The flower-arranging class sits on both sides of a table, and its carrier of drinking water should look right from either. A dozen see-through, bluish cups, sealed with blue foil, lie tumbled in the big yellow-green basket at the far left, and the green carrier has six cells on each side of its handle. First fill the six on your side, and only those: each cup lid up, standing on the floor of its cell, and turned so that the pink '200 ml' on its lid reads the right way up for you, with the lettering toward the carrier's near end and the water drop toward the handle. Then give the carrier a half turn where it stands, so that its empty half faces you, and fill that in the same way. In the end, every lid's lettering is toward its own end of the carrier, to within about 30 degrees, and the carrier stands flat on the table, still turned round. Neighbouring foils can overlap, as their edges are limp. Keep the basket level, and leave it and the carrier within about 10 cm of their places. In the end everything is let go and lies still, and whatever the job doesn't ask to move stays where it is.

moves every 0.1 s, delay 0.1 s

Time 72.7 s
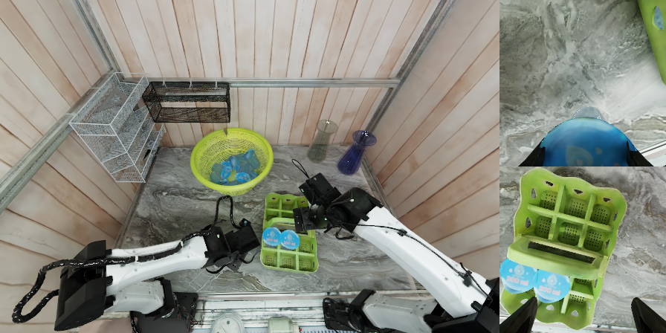C551 R549657322497594533599499510090 L483683304504597525586509449055

L521483516509498490490
L519484513508499491490
L515487510505499492490
L510493506503500495490
L504498502
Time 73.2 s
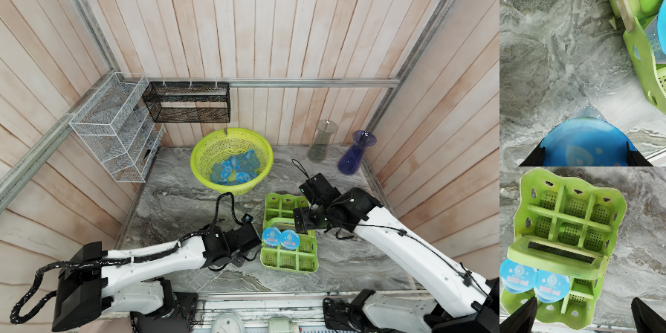C551 R549657322498594533599499510090 L487679308512594533587506451055

hold
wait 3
L499502499498500502490
L499502499496500503490
L499504497492500506490
L498508495488501508490
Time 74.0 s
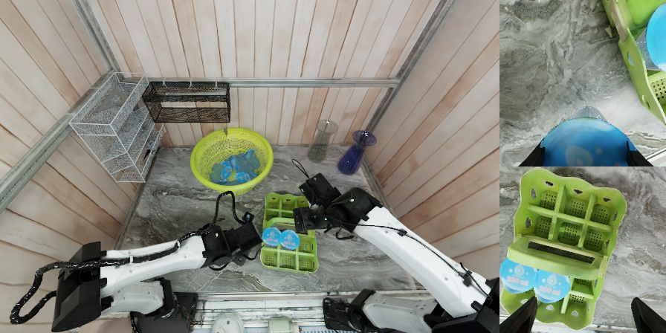C551 R549657322498594533599499510090 L489677309513593534587505451055

L495512492483501512490
L492514490479501514490
L491514488478502514490
L490514486478502513490
L489514484481502511490
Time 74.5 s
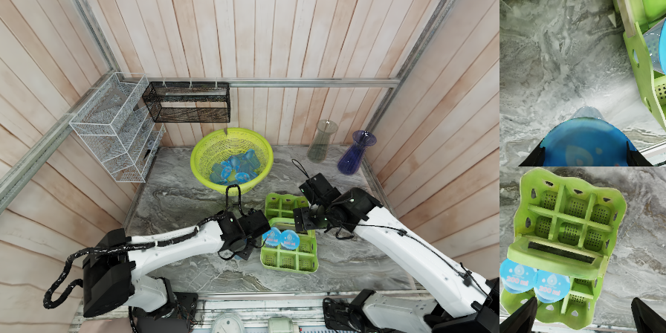C551 R549657322498594533599499510090 L490680310503598518587506452055

L489514485484502510490
L490514486488502507490
L491513489491501505490
L493511491493501504490
L492511492494501504490
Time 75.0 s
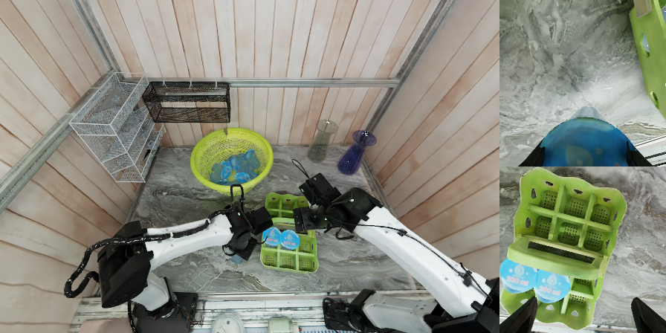C551 R549657322498594533599499510090 L489682308498600508587506450055

L492511492494501504490
L492510492494501504490
L492510492494500504525
L492510492494500504525
L491510492494500504523
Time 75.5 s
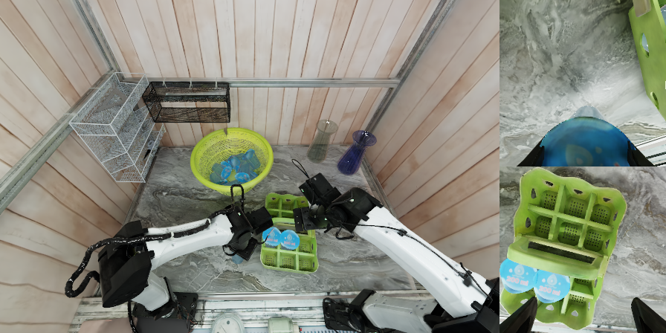C551 R549657322498594533599499510090 L490683308498600507586506450068

L492509492495500504500
L492507493496500504500
L494504494497500503500
L496502497
L497501498
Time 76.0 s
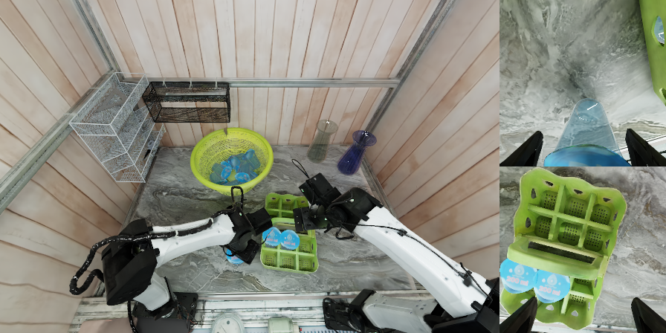C551 R549657322498594533599499510090 L488685306495600503586506450080

L499494499
L501488500
L503472503
L506458506
L507461507502500497500
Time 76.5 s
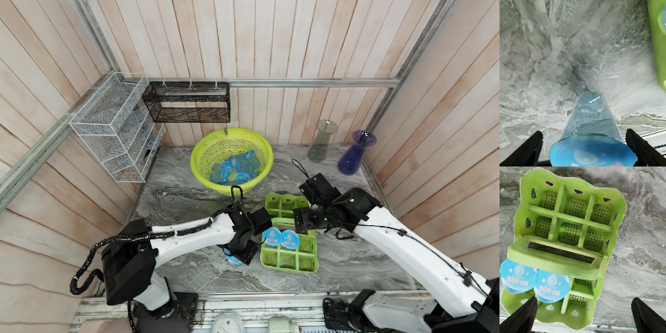C551 R549657322498594533599499510090 L487682306493600501586507450080

L502461511502499497500
L497460515502498497500
L498456519502497495500
L499457525503497494500
L497460528503498494500
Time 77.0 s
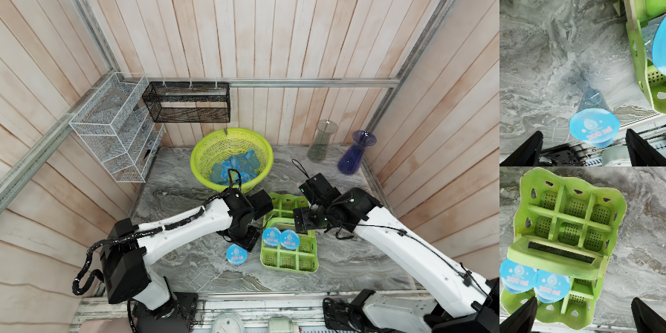C551 R549657322498594533599499510090 L488668312496600503588505453080

L497462532503498494500
L499473523503499495500
R496500499 L498477524503500496500
R493500499499498500500 L496479526502500496500
R490500499 L496473536504499494500
